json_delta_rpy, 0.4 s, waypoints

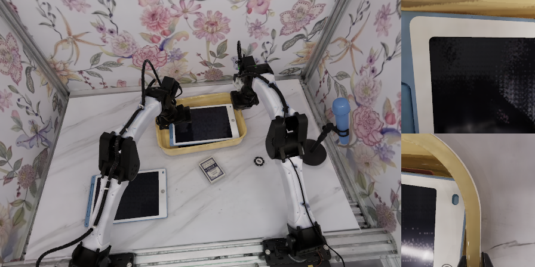R 538 -208 68, 21 14 -97, 11 -99 -12, 8. L 512 42 31, 20 -28 -94, 4 -96 29, 89. Camera -84 -14 847, 55 -3 -84, -8 -100 -2

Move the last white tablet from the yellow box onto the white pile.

{"right": {"position": {"x": -3.7, "y": -1.9, "z": -12.2}, "rotation": {"roll": -0.5, "pitch": 1.6, "yaw": 0.1}, "grip": 0.00}, "left": {"position": {"x": 0.8, "y": -15.2, "z": 34.9}, "rotation": {"roll": -9.6, "pitch": -6.3, "yaw": 1.8}, "grip": 0.96}}
